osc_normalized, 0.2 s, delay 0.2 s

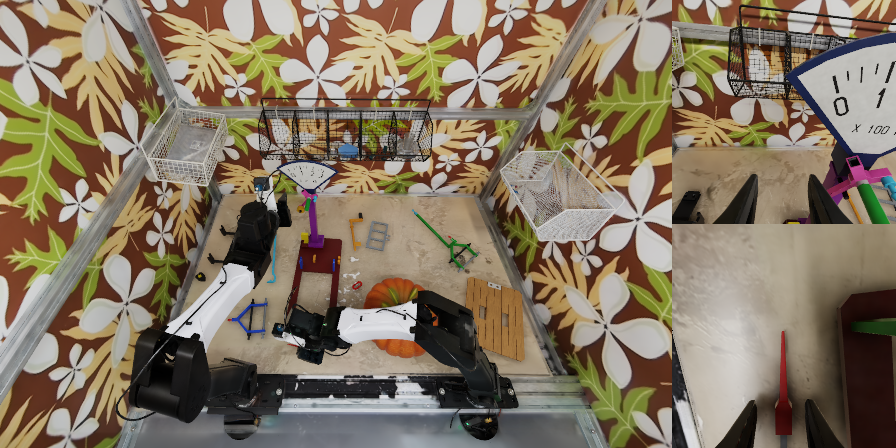R 113 152 18, 6 34 -94, 98 -20 -1, 34. L 432 229 317, 99 -9 -13, -8 -99 9, 36. Camera -118 66 881, 63 0 -78, 0 -100 0

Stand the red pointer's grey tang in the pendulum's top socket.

[-0.004, 0.002, -0.001, 0.000, 0.000, 0.000, 0.25, 0.000, 0.000, 0.000, 0.000, 0.000, 0.000, 0.20]
